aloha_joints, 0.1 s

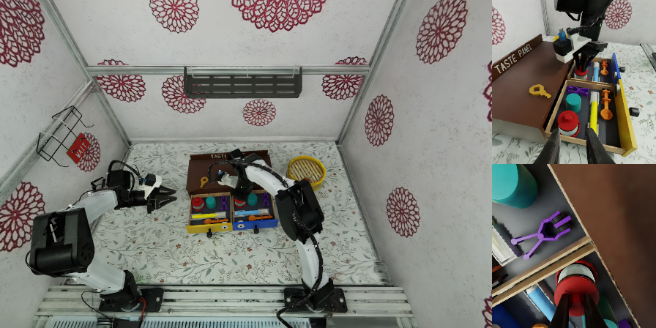R joints 32 120 97 -59 -7 -31, 363 -52 83, 10 18 -98, 90 -44 1, 13. L joints 10 92 50 -27 72 67, 318 199 163, 27 -92 -28, -96 -28 0, 26. Camera -139 -87 894, 64 1 -77, 0 -100 -1
[0.182, 1.601, 0.875, -0.472, 1.255, 1.172, 0.28, 0.557, 2.094, 1.695, -1.022, -0.126, -0.546, 0.14]

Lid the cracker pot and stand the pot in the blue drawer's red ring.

[0.182, 1.601, 0.875, -0.472, 1.255, 1.172, 0.28, 0.557, 2.102, 1.681, -1.003, -0.127, -0.546, 0.00]
